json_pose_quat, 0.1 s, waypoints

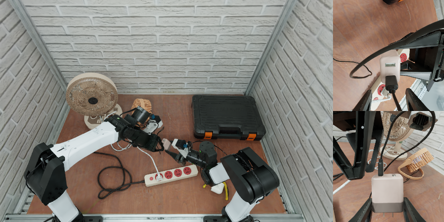R 295 -71 122, 48 86 -16, 87 -45 20, 41. L 277 -16 154, 2 -59 -81, -49 -71 50, 46. Camera -110 -55 881, 63 0 -78, 0 -100 0
{"right": {"position": [0.295, -0.071, 0.122], "rotation": [0.271, -0.613, -0.450, -0.590], "gripper": 0.041}, "left": {"position": [0.277, -0.016, 0.154], "rotation": [0.296, 0.920, -0.239, 0.089], "gripper": 0.046}}

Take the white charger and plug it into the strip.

{"right": {"position": [0.295, -0.071, 0.123], "rotation": [0.268, -0.619, -0.448, -0.586], "gripper": 0.000}, "left": {"position": [0.274, -0.018, 0.152], "rotation": [0.297, 0.921, -0.240, 0.082], "gripper": 0.045}}
